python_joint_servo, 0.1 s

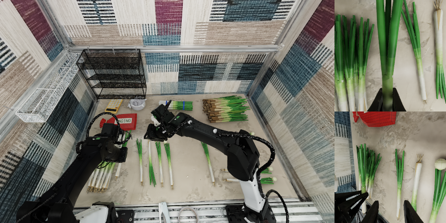R joints 48 122 105 -37 -19 51, 327 138 133, 11 63 -77, 9 -78 -62, 36. L joints -5 73 50 -55 3 0, 244 275 96, 20 -6 -98, -11 -99 4, 13. Camera -45 51 798, 63 -1 -78, -4 -100 -1
right.servo_j([0.845, 2.129, 1.825, -0.644, -0.338, 0.887])
right.gripper.move(0.036)
left.servo_j([-0.085, 1.267, 0.878, -0.953, 0.051, 0.006])
left.gripper.move(0.013)

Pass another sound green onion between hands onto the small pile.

right.servo_j([0.891, 2.411, 2.224, -1.076, -0.192, 0.828])
left.servo_j([-0.026, 1.181, 0.741, -0.922, -0.238, 0.155])
left.gripper.move(0.011)
